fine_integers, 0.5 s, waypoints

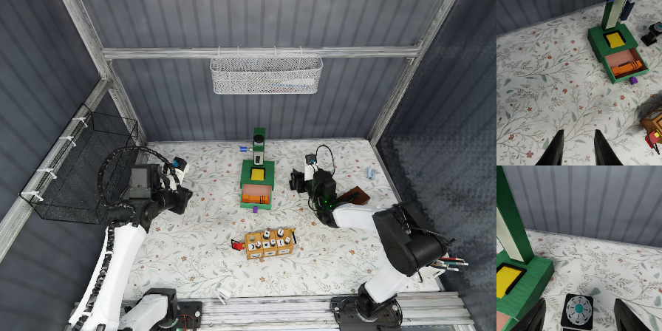R 448 -163 150, 95 15 -27, 16 -99 5, 65. L 295 248 244, 65 -30 -70, -42 -91 0, 28. Camera -122 54 880, 63 -1 -77, -2 -100 -1
44766,-16320,14970,-24474,-2446,-18522,6518,29546,24771,24392,26922,-5853,11248,2773

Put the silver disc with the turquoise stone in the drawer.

44802,-16465,13047,-27532,-6927,-12098,6174,29550,24769,24407,26913,-5835,11268,2751
